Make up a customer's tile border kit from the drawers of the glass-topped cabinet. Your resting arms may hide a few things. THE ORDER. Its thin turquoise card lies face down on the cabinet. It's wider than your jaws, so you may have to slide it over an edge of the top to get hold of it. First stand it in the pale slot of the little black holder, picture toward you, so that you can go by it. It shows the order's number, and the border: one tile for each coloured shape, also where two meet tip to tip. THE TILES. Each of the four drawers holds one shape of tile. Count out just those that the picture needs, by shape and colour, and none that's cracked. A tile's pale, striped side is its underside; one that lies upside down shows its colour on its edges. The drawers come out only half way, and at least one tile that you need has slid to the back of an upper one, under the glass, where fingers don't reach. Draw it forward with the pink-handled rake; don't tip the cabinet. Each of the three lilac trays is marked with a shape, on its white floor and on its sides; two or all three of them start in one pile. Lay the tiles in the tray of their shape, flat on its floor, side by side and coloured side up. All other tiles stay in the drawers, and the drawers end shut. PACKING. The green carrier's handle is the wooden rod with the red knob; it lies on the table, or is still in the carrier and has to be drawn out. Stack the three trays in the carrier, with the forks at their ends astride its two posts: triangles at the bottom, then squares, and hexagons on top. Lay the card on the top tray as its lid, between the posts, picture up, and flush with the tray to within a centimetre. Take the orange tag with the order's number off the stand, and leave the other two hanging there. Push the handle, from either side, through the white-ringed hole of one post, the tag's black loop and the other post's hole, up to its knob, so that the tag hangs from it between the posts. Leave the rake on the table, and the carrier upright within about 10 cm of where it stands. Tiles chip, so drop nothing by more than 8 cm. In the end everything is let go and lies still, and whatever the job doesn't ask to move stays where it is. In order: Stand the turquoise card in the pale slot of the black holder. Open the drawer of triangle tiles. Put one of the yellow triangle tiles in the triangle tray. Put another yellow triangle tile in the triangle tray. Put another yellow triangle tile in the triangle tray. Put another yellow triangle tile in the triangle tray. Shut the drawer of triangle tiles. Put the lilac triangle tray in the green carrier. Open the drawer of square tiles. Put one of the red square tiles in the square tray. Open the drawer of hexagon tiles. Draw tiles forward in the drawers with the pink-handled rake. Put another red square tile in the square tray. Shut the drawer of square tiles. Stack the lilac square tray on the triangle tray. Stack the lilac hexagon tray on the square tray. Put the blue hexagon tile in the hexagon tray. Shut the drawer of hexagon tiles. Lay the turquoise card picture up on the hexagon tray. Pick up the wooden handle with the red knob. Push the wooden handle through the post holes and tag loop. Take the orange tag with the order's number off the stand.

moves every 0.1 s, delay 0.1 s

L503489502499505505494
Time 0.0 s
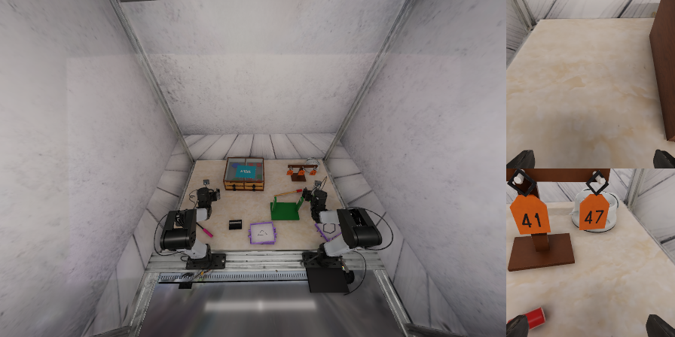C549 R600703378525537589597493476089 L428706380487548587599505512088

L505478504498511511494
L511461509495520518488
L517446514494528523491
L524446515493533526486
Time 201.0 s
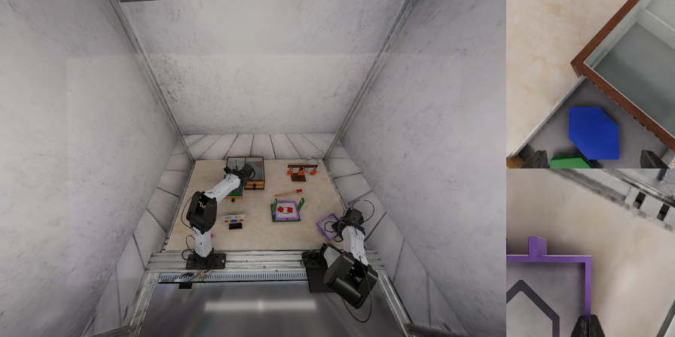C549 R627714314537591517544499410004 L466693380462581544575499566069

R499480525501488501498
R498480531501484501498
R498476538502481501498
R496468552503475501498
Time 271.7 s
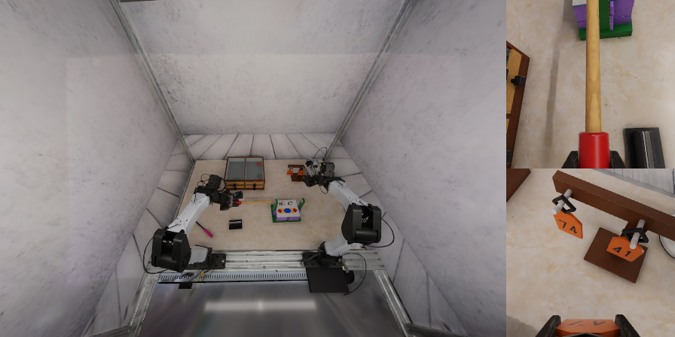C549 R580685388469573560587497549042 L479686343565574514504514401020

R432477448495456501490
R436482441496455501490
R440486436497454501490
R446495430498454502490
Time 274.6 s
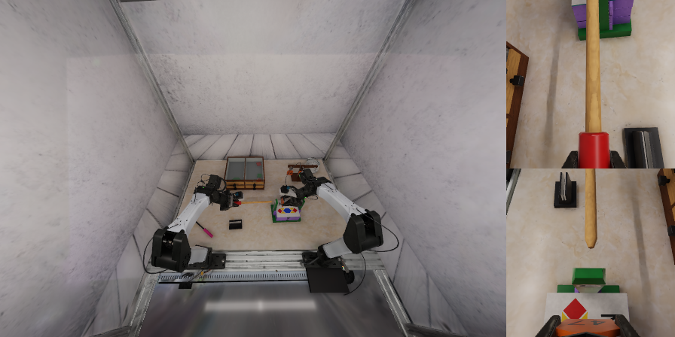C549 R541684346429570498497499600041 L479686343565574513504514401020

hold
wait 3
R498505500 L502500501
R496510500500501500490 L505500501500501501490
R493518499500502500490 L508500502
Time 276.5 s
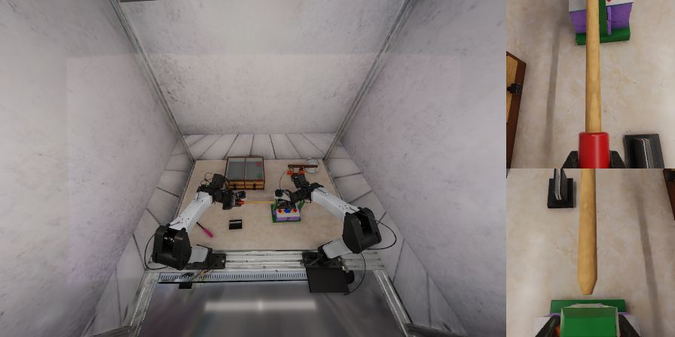C549 R535693346428570500498499600041 L482686343565575512502514401020

R501506499
R501504499
R501502500
hold
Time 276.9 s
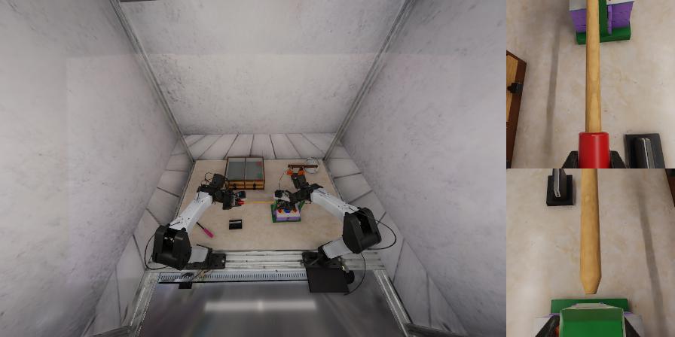C549 R535694345429570500499500600041 L482686343565575512502514401020

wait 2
L501499501
L502499502
L504499503500502500490
L506500503
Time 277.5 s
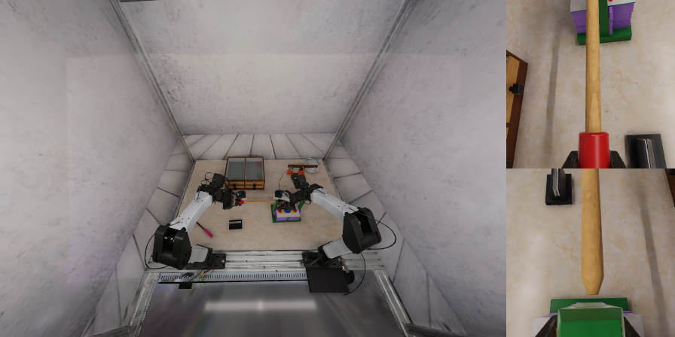C549 R535694345429570500500500600041 L483686344565575512502514401020

L507501503499503500490
L507501502499503500490
L507500502
L508500502499503500490
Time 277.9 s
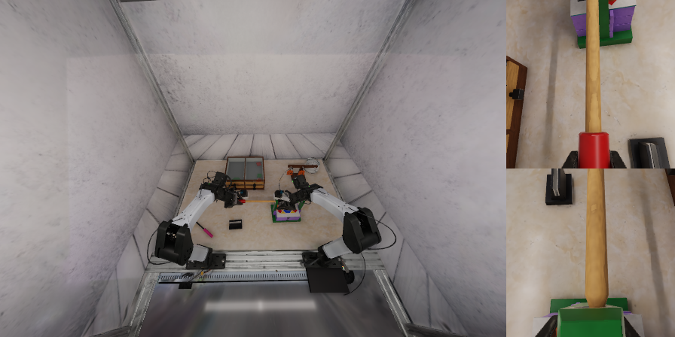C549 R535694345429570500500500600041 L485686345565575510499513401020

L508500503
L508500503499503500490
L507500503
L507500503
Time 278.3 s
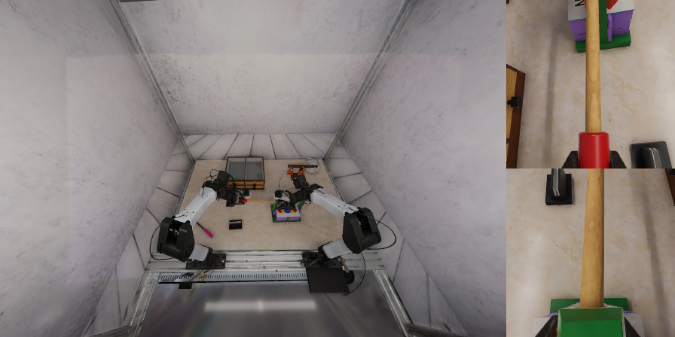C549 R535694345429570500500500600041 L488686346565576507496513401020

L507500503500502500490
L508500504
L505500503
L506500502
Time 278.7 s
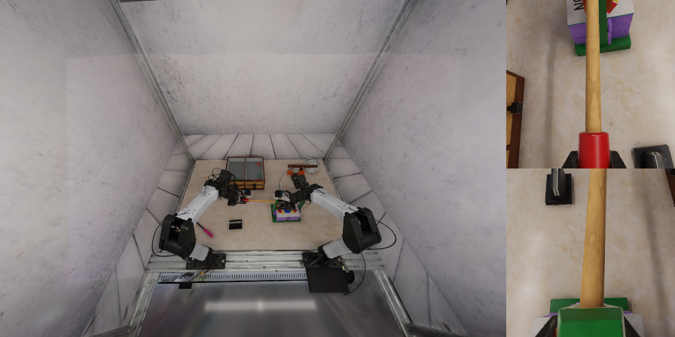C549 R535694345429570500500500600041 L490686347565576506495512401020

L506500500
L508500499
L509500498500498499490
L509500497
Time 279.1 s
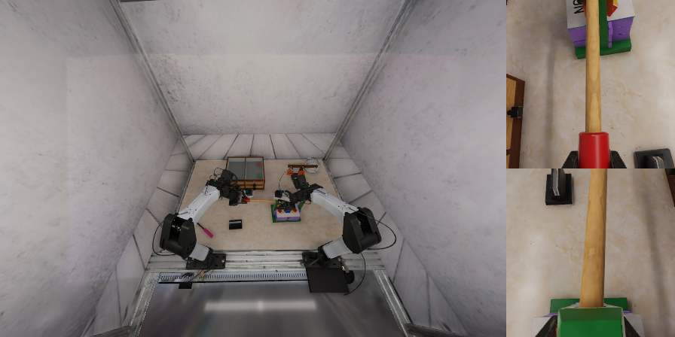C549 R535694345429570500500500600041 L492686347565576506494512401020

L508501497500497499490
L508501496501497499490
L508501496501497499490
L507500496501496499490
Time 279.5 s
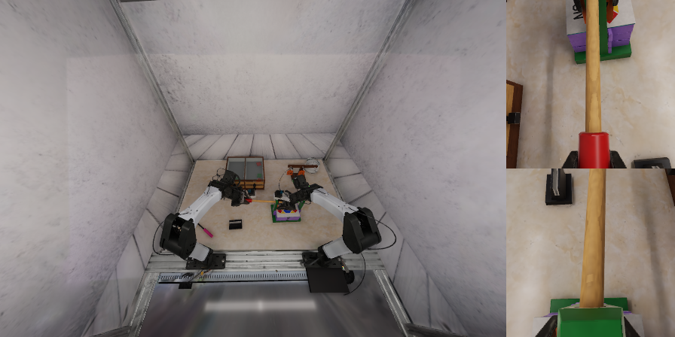C549 R535694345429570500500500600041 L495686346565576506496512401020

L507500496501496499490
L506500495501496499490
L506500495502496500490
L506500496502496500490
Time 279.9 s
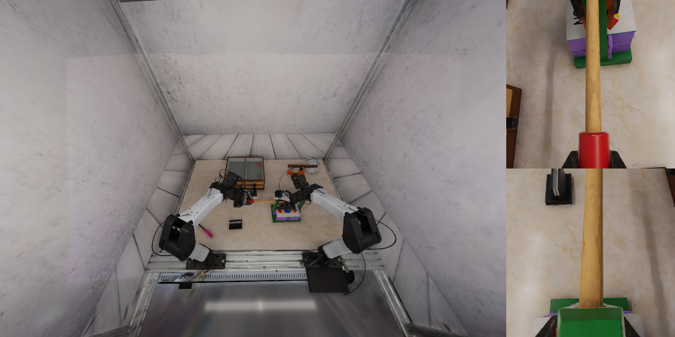C549 R535694345429570500500500600041 L497686345565576508499512401020

L505500496502497500490
L503500497
L502500497
L500500498
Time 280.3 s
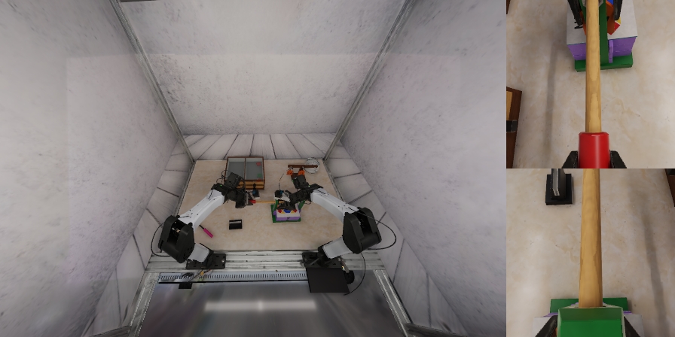C549 R535694345429570500500500600041 L499686345564576510500512401020

L499500498
L498500498
L498500498
L498500498
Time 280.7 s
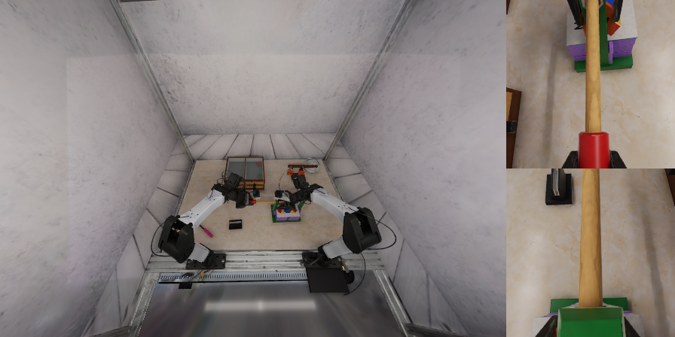C549 R535694345429570500500500600041 L500686344565576510501513401020

L498500498
hold
hold
hold
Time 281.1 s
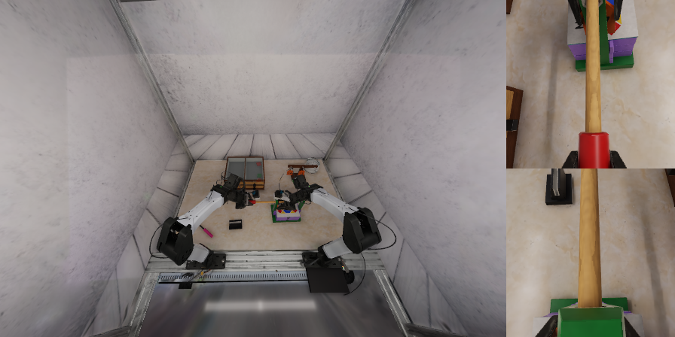C549 R535694345429570500500500600041 L499686344564576511501514401020

hold
hold
R500499500500500500520
R500500500500500500520
R500499501500500501514
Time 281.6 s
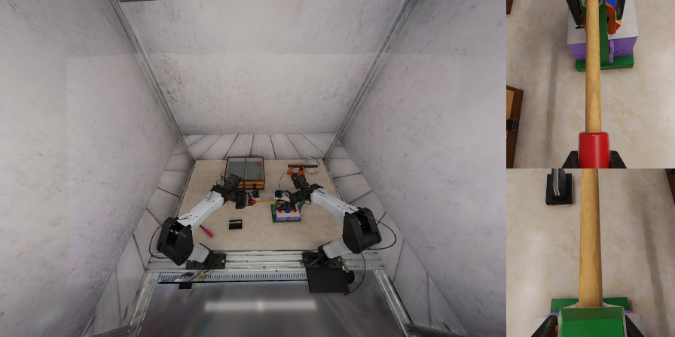C549 R535694345429571500500500600059 L499686344565576511501514401020

R500499501
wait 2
R504495500
R509490500
R515483500
R518477501
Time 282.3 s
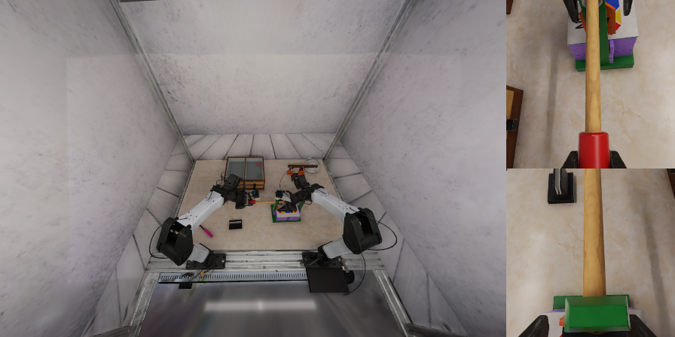C549 R538694344429571499500501600060 L499686344565576511501514401020

R520462502
R522452500
R529455499501502500500
R535464495499505500500
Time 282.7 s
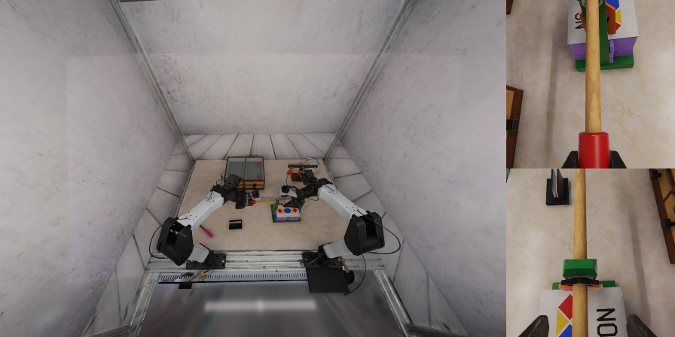C549 R545681348429570504502496600060 L499686344565576511501514401020

R548482493497512500500
R556492495496517500500
R560498497497521501500
R559503496497521501500
